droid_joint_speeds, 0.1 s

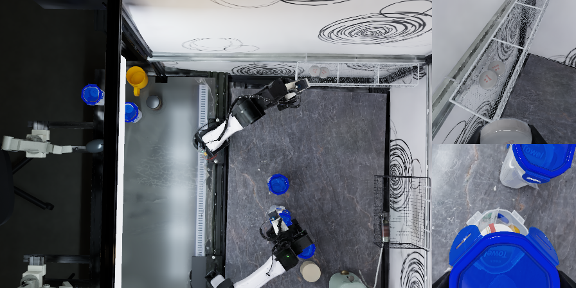R joints 37 103 98 -71 -19 -82, 278 -29 198, 0 41 -91, 86 47 21, 85. L joints 38 85 129 -79 9 9, 279 485 468, 74 36 -56, 41 -91 -4, 40. Camera 23 256 2016, -1 2 -100, 100 2 -1

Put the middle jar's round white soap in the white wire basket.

[0.13, 0.08, 0.04, -0.02, 0.01, 0.08, 0.16, 0.05, 0.48, 0.39, -0.09, -0.02, 0.01, 0.65]
